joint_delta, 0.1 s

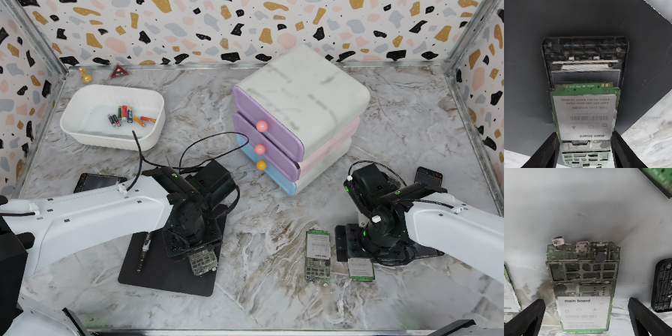R joints 24 86 40 -44 0 26, 193 -219 15, -1 -1 -100, -3 -100 1, 80. L joints -42 98 55 -49 0 -65, 200 123 27, -1 0 -100, 39 -92 -1, 50. Camera 7 -5 697, 50 3 -87, 3 -100 -2

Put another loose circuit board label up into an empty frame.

R505497494509495499501 L504492507497501496458
